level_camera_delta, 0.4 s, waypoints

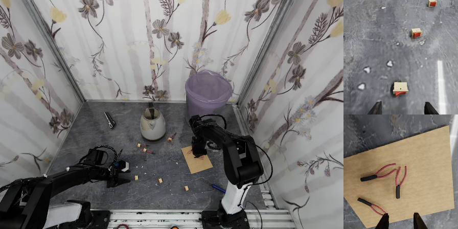R 155 804 419, 0 100 -2, 1 -2 -100, 27. L -201 812 293, 81 57 12, 17 -4 -98, 42. Camera 864, 2 76 65, 100 -2 0

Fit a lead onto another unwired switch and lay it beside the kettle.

R501548502500501499499 L529536508503500501501
